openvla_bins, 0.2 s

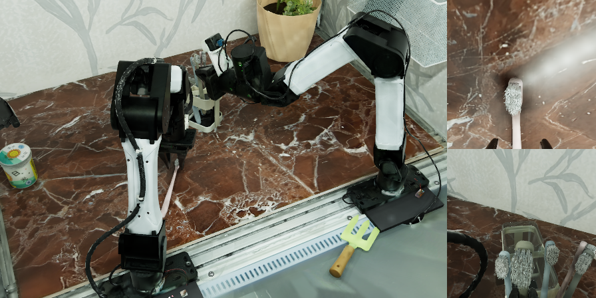R -56 -192 1307, -73 -30 62, 66 -54 52, 7. L -119 37 1289, 0 80 60, 99 9 -12, 29. Camera 968, 0 -71 -70

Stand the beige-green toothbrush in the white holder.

127 133 133 128 128 128 0 128 134 131 123 127 129 81
